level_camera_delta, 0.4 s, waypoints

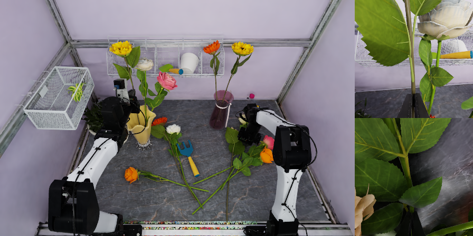R 349 877 549, -1 100 -1, 89 0 -46, 3. L -186 558 605, 15 5 99, 99 -7 -15, 1. Camera 889, 0 77 64, 100 0 0

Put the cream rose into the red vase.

R500500500500500500497 L502505503499501500499
